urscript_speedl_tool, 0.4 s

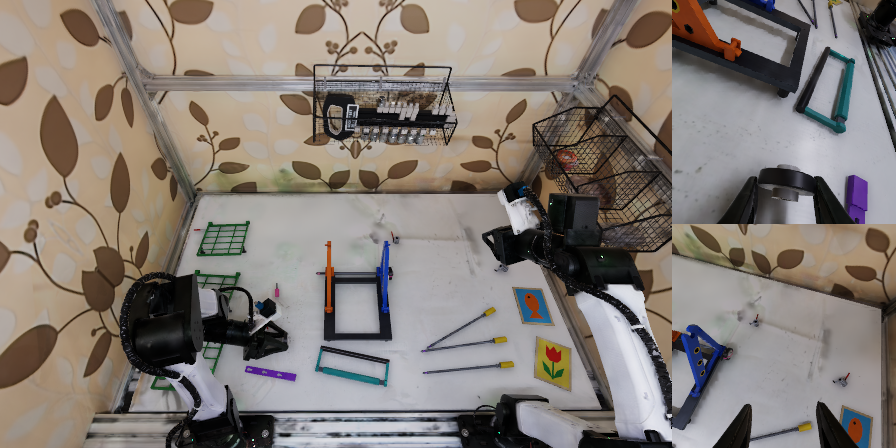R 337 585 451, -20 64 74, 96 -4 29, 44. L -139 863 330, 88 48 2, 19 -30 -93, 38. Camera 898, 0 77 63, 100 0 0

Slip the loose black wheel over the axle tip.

speedl(in_tool([-0.009, -0.058, 0.227, 0.67, 0.06, -0.80]), a=5) # right
rq_move(124) # right
speedl(in_tool([0.164, -0.218, -0.033, 0.18, 0.00, 0.46]), a=5) # left
rq_move(255) # left
